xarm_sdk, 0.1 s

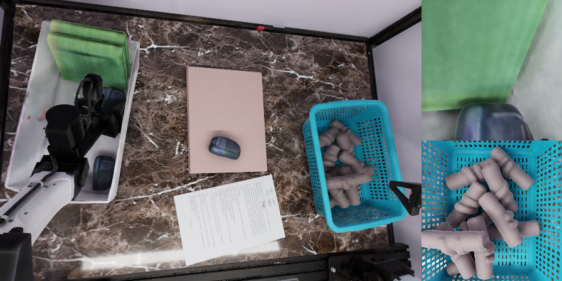R 261 -370 240, 41 5 -91, 11 -99 0, 96. L 480 310 31, 77 -37 -52, -28 -93 24, 63. Camera 289 202 702, 13 -22 -97, -2 -98 22
right.set_servo_cartesian([260.9, -370.4, 240.5, -179.7, -24.4, 6.4])
right.set_gripper_position(850)
left.set_servo_cartesian([480.1, 309.8, 31.5, 155.1, -55.0, 3.9])
left.set_gripper_position(560)

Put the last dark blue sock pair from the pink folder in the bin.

right.set_servo_cartesian([260.8, -370.4, 240.4, -179.7, -24.4, 6.4])
left.set_servo_cartesian([461.1, 317.2, 52.8, 157.2, -54.3, -0.4])
left.set_gripper_position(566)
